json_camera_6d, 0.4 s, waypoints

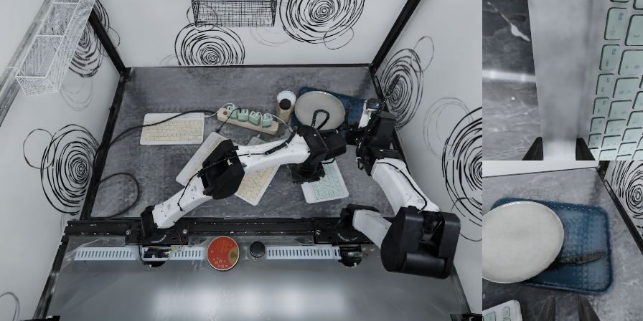R 390 -113 856, 16 -46 87, 98 15 -10, 22. L 215 68 868, 13 47 87, 98 -21 -3, 26. Camera 854, -1 -45 -89
{"right": {"position": [0.390, -0.113, 0.856], "rotation": [0.088, -0.874, -0.478, 0.984, 0.152, -0.097], "gripper": 0.022}, "left": {"position": [0.215, 0.068, 0.868], "rotation": [-0.168, -0.858, 0.485, 0.977, -0.210, -0.034], "gripper": 0.026}}

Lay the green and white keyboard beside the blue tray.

{"right": {"position": [0.390, -0.113, 0.856], "rotation": [0.088, -0.874, -0.478, 0.984, 0.151, -0.096], "gripper": 0.022}, "left": {"position": [0.220, 0.065, 0.874], "rotation": [-0.219, -0.865, 0.451, 0.968, -0.251, -0.011], "gripper": 0.014}}
